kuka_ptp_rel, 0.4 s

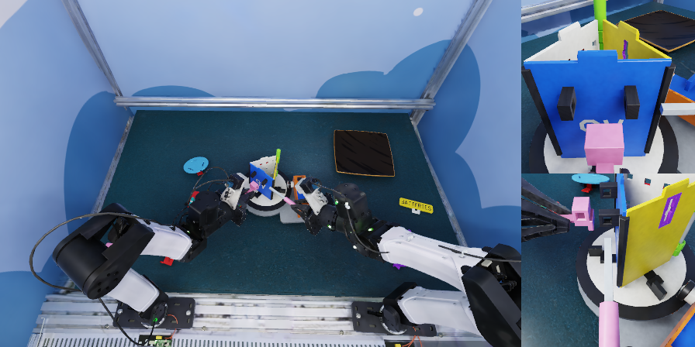R joints 37 72 25 17 -15 -7, 265 -63 126, 53 70 -48, 78 -62 -4, 11. L joints -36 89 19 54 3 2, 310 75 117, 75 -60 -28, -63 -78 -2, 9. Camera -123 27 847, 57 2 -82, 2 -100 0

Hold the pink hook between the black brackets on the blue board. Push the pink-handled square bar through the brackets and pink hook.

R: PTP_REL {A1 -0.04, A2 1.24, A3 0.59, A4 0.64, A5 -0.72, A6 -0.13}
R: GRIP(0.0)
L: PTP_REL {A1 -0.44, A2 2.07, A3 2.08, A4 0.08, A5 -0.55, A6 -0.06}
L: GRIP(0.0)
